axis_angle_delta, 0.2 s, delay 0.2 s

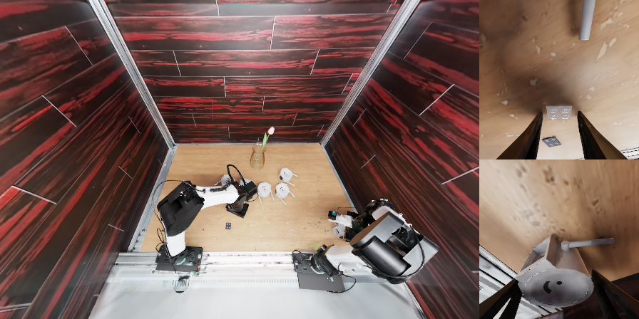R 140 -478 35, 1 -2 -100, 89 -46 2, 93. L 205 56 14, -1 0 -100, -38 -93 0, 51. Camera -58 26 795, 63 4 -78, 5 -100 -1

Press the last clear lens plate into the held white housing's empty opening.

right position: -0.2 0.4 -0.8; rotation: 0.74 0.49 0.46 1.2; gripper: 9.4
left position: 0.0 0.0 0.0; gripper: 5.1
